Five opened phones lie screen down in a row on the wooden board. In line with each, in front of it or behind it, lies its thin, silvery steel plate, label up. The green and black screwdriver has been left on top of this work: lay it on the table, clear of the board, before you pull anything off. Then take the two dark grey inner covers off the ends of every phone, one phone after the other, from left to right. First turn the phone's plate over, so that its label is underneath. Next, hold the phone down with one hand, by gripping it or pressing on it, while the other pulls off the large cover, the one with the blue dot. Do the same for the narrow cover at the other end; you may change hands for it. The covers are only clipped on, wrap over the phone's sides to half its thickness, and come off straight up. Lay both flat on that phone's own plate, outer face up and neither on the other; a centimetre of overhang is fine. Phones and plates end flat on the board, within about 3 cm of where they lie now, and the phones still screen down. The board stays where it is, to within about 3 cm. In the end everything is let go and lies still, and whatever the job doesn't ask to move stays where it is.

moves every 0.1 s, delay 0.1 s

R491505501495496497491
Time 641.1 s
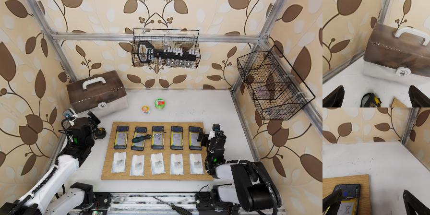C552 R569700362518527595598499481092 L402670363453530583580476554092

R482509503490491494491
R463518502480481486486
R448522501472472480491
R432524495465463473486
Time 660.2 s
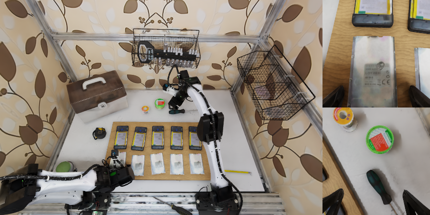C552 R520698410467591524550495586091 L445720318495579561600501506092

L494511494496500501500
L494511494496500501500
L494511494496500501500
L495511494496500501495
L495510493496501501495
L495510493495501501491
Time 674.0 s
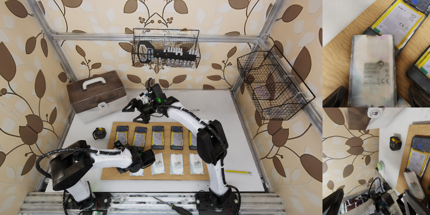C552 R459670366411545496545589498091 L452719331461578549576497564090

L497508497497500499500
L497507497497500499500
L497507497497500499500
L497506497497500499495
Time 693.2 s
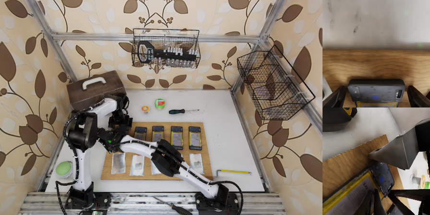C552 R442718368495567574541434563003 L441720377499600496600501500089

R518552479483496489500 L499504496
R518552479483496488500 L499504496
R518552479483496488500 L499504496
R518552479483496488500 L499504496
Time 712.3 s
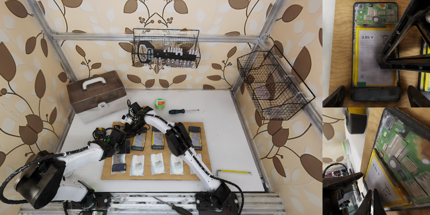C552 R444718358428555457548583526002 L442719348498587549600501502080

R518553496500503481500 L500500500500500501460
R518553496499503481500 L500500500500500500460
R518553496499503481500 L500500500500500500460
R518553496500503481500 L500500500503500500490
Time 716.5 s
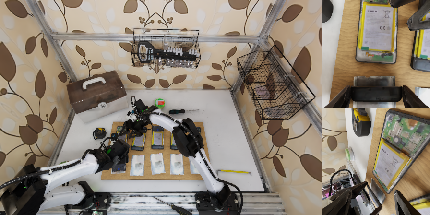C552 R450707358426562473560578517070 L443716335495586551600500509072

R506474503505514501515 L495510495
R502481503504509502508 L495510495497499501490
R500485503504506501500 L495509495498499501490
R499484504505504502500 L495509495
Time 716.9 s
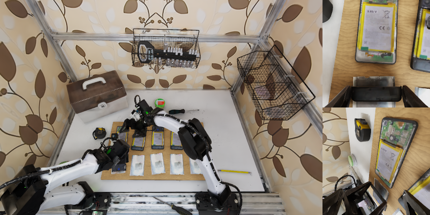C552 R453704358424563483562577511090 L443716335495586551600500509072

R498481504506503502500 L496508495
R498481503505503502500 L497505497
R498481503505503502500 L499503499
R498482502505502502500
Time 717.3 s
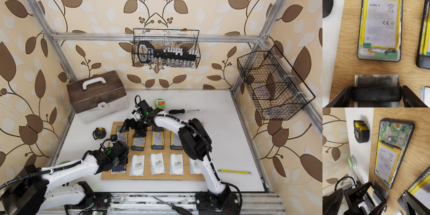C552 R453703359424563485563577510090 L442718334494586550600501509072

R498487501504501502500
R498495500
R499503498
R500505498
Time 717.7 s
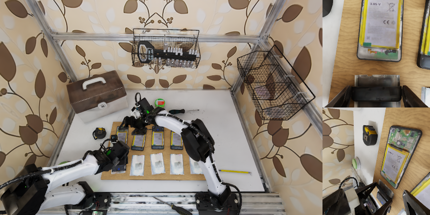C552 R452698359422562489561578513090 L442718334494586550600501509072

R501505499
R500503500
R500503500
R500503500
R500503500
R500503500
R500503500
R500503500
R500503500
R500502500
R500502500
R500503500
R500502500
R500502500
R501498502500503500500 L500500500500500500514
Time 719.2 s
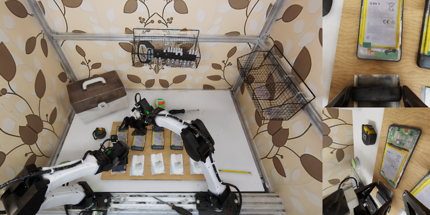C552 R452699359423562489561578512090 L442718333494586550600501509072

R503494504501506501500 L500499500500500500513
R508490503500513501500 L500499500500500500512
R513485502500518502500
R519473499500524505500 L501492501
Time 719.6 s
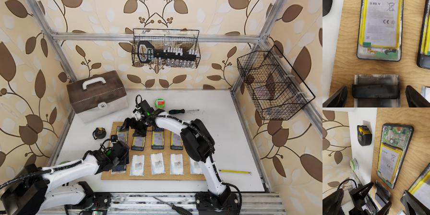C552 R454702358424564491564577506090 L442718333494586550600501509083

R520459499502527509500 L501484501
R523454496502529513500 L501475501
R525455495502531515500 L502467502502499500500
R530459493501532518500 L504470496501497502500
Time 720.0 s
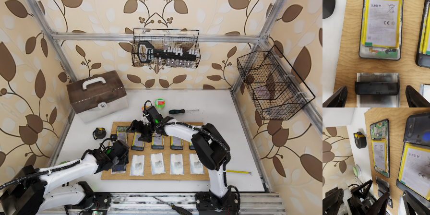C552 R463698354422563506562578488090 L442715333494587550600502509083

R532460492500532520500 L504478488500495505500
R534460491500531523500 L515482480502496505500
R535458490501531526500 L525482476505497503500
R535459489501529528500 L535484473508498500506
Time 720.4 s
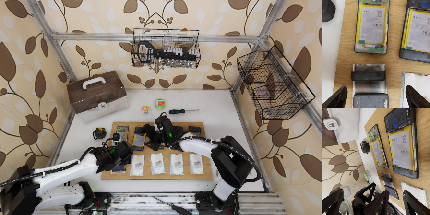C552 R476694347420554526546583468090 L448709329494586550600503507083

R535461489500527529500 L539485474511498498506
R532465491501523527500 L539495473511498497500
R529470491501519525500 L540503473511499496500
R520478493501513518500 L526506478508499498500
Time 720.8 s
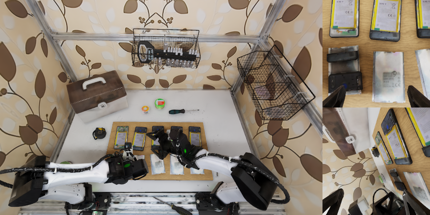C552 R487689340419539543520588457090 L463708318499583555600502500089

R513485494501508512500 L516505484505500499500
R506486499502505508500 L508497495504499498500
R504488500503503506500 L505494501504498498500
R503488501503503505500 L503493504504498499500
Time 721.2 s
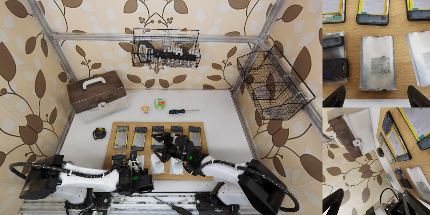C552 R491688338419534547510588454090 L468712311500582557600502498089

R503488501503502505500 L503493504504499500500
R503489501503502505500 L503493504504499500500
R503489501504502504500 L503492504504500500500
R503490501503502504500 L502493504504500500500
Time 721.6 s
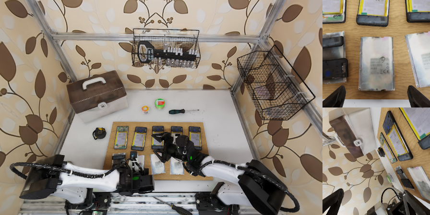C552 R491688338418532548508588454090 L469711311500582558600501499089

R502492502503502503500 L499496503
R501495501 L497498501
L498499500
hold
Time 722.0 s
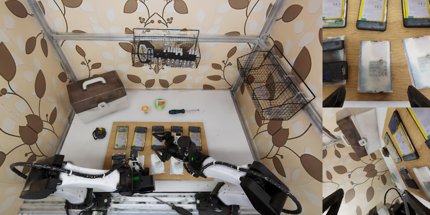C552 R491685338418528550504590456090 L469710312500580560600501499089

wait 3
L501503501
L503505501499500498500
L503509502
L504514501
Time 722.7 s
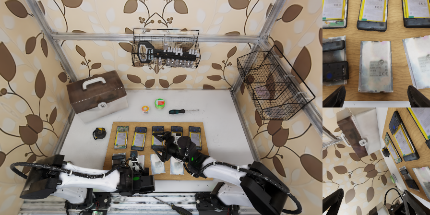C552 R491685338418528551504590456090 L469710312500580560600501499089

L502520500
L499524500
L497523500
L498520500
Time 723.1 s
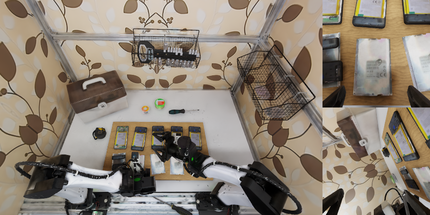C552 R491685338418528551504590456090 L470714312500580560600500499089

L498517500
L498515500
L497514500499500501500
L495514500
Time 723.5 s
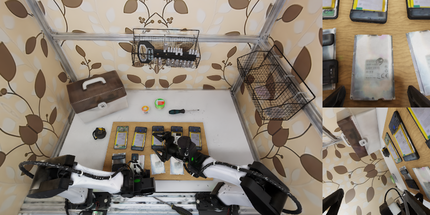C552 R491685338418528551504590456090 L470718312501580560600500499089

L495512500
L495509500
L496507500
L496506500
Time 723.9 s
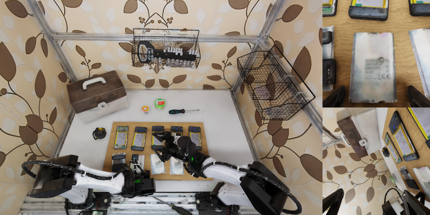C552 R491685338418528551504590456090 L470719312501580560600500499089

L495507500
L496506500
L497504500499500501495
L497504499499500501495
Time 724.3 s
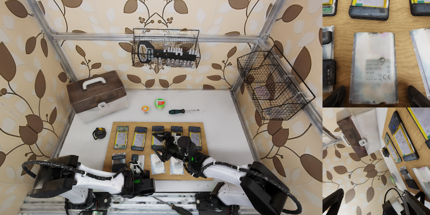C552 R491685338418528550504590456090 L469720312501579561600500499088

L498504499498500501491
L498504498498500501491
L499504498498500501491
L500504497497500500491
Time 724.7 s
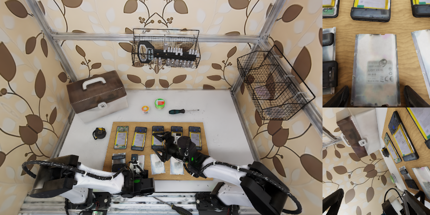C552 R492685338418528550504590456090 L469720313500579562600501499077

L500504497497500500491
L500504496497500500491
L500503497498500500491
L500503497498500500495
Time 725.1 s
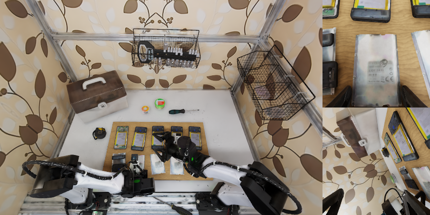C552 R492685338418528550504590456090 L469720313500579562600501499071

L499503497498500501495
L500503497498500501495
L500503497498500501506
L500503497
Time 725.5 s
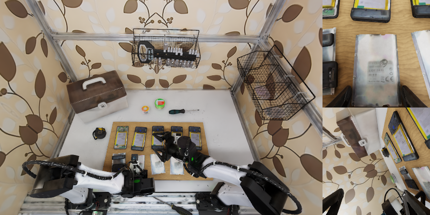C552 R492685338418528550504590456090 L469720313500579562600501499071

L500503497
L500503497
L500503497
L500503497
L500503497
R499500501 L504494503503500498500
R498500502 L508485510508499496500
R496500503 L509478509507499496500
R495500504500501500500 L509470509507499495500
R492499505 L508463508505499495500
R491498506 L506458507505498495500
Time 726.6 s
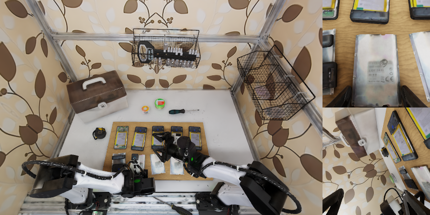C552 R491686338418529550505589456090 L470718314501578562600500499071

R490495508 L510461508500493484500
R489492510502502502500 L514468509496488473500
R488491510502503503500 L520464516491481454500
R488490510503503503500 L527457520487477440500
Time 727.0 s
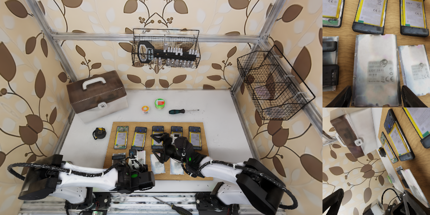C552 R489688338419531549507589455090 L472710316508579561598484507071

R488490510502503504500 L529449525486477430500
R488489511502503504500 L532442527487480425500
R488489511502503504500 L529437526489486425500
R488489510502502504500 L526432524492491426500
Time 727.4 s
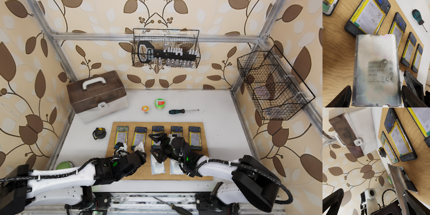C552 R486689338419531550507589455090 L474701324540571558566434536071

R489490508502502503500 L520433520497495434500
R490491508501502503500 L514436517500498442500
R492491506501501503500 L508451513503499459500
R494492506501501503500 L503462512504498473500
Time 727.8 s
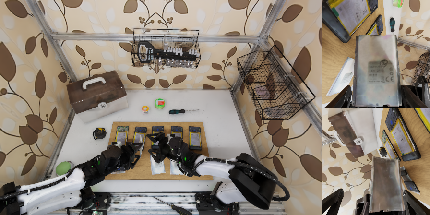C552 R484688338419531549507589455090 L474693331565546561517414548071

R495492506501501503500 L505468507505500483500
R495492506501501503500 L506470504506500487500
R495492506501501503500 L506472503506501490500
R495492506501501503500 L505474502506500491500
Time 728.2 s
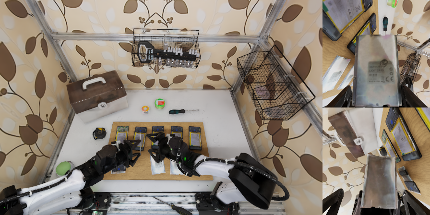C552 R484688338419531549507589455090 L474691333569539561506413548071

R495492506501501503500 L505475502505500492500
R496492506501501503500 L504475503506500492500
R498494504 L504478503505500493500
R499497503 L503483502504500495500
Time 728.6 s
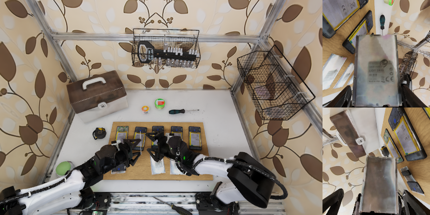C552 R483687339418529550504589456090 L475688333570535562503411546071

L502489502502500497500
L502493501
L502495501
L501496501
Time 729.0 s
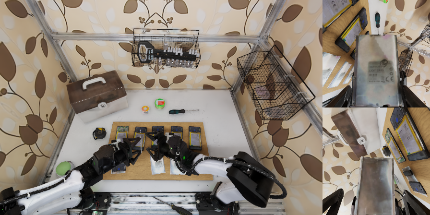C552 R483686340418528550504590456090 L475685334571531563500410544071

L501497501
hold
hold
hold
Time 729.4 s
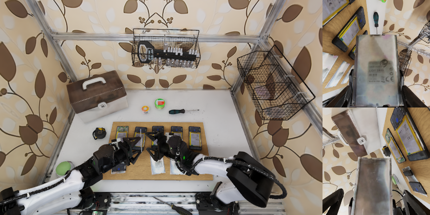C552 R483686340418528550503590456090 L475684334572530563499410544071

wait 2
R498500501
R496500502501501500500
R490501504
R485502506
R480502506500500500500
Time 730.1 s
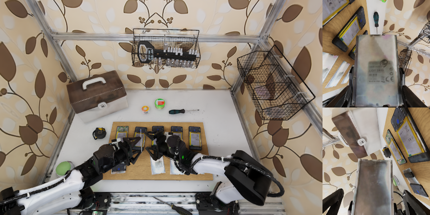C552 R481687341419528551504590456090 L475684334572530563499410544071

R479501506
R484501503
R489501501499500500500
R495501500
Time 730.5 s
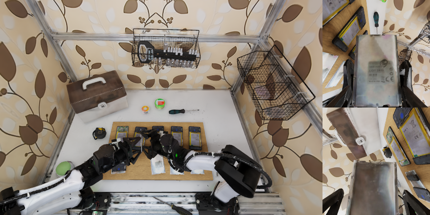C552 R475688343419529551504590456090 L475684334572530563499410544071

R497500500
R499503499499500499495
R500505498499500499495
R500506497499499499491
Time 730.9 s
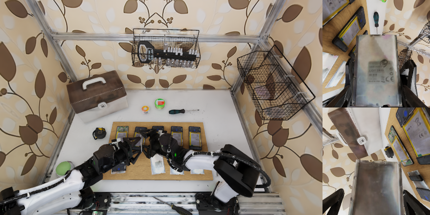C552 R474686343419527551503590456088 L475684334572530563499410544071

R500505497499499499491
R500504497499499499491
R500503497499499499491
R500503498499499499491
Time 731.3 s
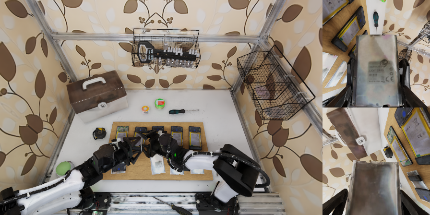C552 R474687343419528551503590456075 L476684334572530563499410544071

R500502498499500500491 L499502499
R500501499500500500491 L499502499
R500501499500500500495 L499502499
R500501499500500500495 L499502499
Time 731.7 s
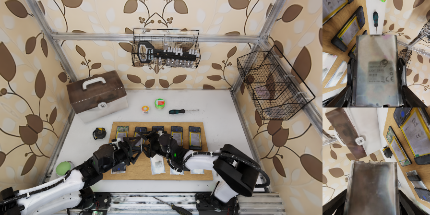C552 R474687343419529551504590456071 L476684334572530563499410544071

R500501499500500500495 L499502499
R500501499500500500506 L499502499
L500502500
L500502500
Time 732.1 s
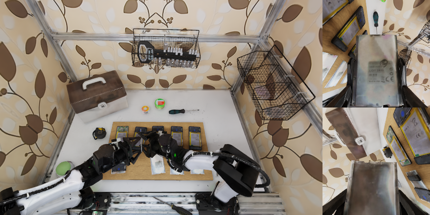C552 R474687343419529551504589456071 L475684334572530563499410544071

L500502500
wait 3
L500501500500500501515
L500501500500500500515
R501500499 L500501500500500500510
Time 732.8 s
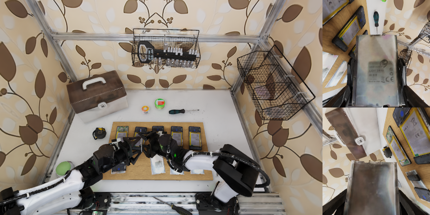C552 R474688343419529551504589455071 L476684334572530563499410544080

L500500500
R505499497 L495499496
R509497495500500499500 L489499493500501500500
R510497496500501497500 L480495488
